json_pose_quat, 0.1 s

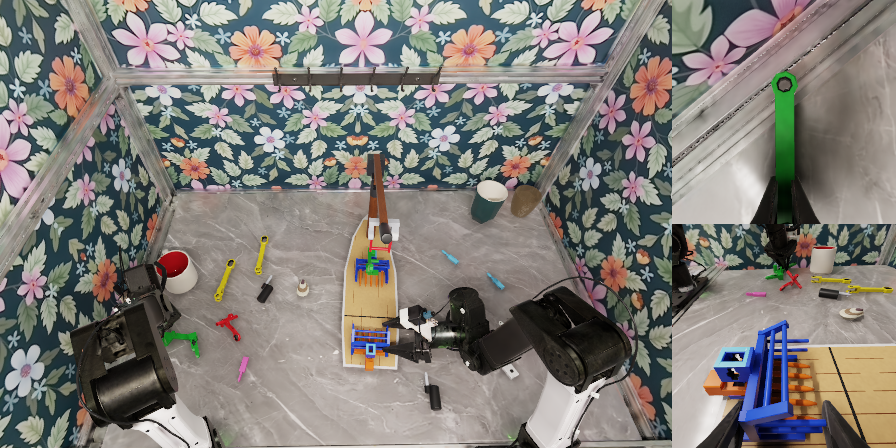R 245 -51 59, 7 96 -26, 100 -8 -1, 55. L 297 505 18, 25 40 -88, 78 -63 -7, 11. Camera -107 72 900, 63 -1 -78, -1 -100 0
{"right": {"position": [0.245, -0.051, 0.059], "rotation": [0.416, -0.583, -0.537, -0.446], "gripper": 0.055}, "left": {"position": [0.297, 0.505, 0.018], "rotation": [0.134, -0.879, -0.410, -0.203], "gripper": 0.011}}

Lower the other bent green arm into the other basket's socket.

{"right": {"gripper": 0.043}, "left": {"position": [0.296, 0.501, 0.026], "rotation": [0.132, -0.882, -0.404, -0.204], "gripper": 0.000}}
